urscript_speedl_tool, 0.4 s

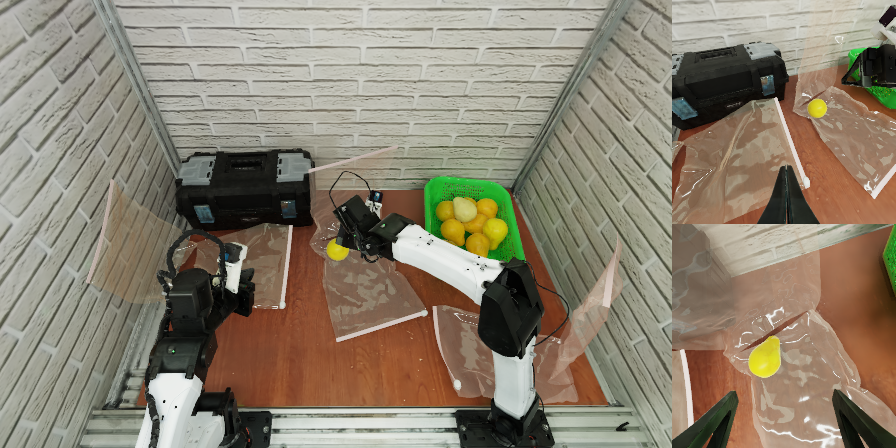R 69 716 542, -3 76 65, 97 18 -16, 82. L -189 655 392, 30 41 86, 94 1 -34, 0. Camera 883, 0 78 63, 100 0 0

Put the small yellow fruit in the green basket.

speedl(in_tool([-0.084, -0.062, 0.060, 0.00, 0.01, 0.13]), a=5) # right
rq_move(25) # right
speedl(in_tool([0.000, 0.000, 0.000, 0.00, 0.00, 0.00]), a=5) # left
rq_move(255) # left
